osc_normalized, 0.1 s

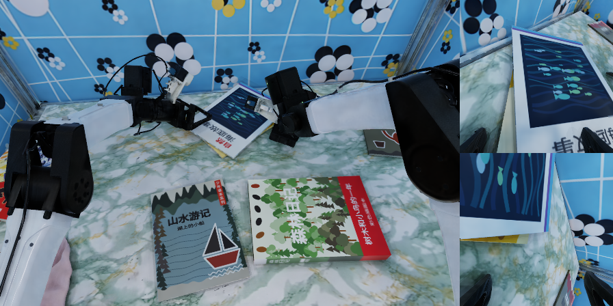R 563 -186 48, 75 -26 -61, 50 -38 78, 93. L 624 63 28, 38 -80 -47, -77 -55 31, 93. Camera 21 3 542, 65 -2 -76, -7 -100 -3

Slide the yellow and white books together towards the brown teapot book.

[0.000, 0.000, 0.000, 0.000, -0.002, -0.004, -1.00, 0.000, 0.000, 0.000, 0.000, 0.000, 0.000, -1.00]
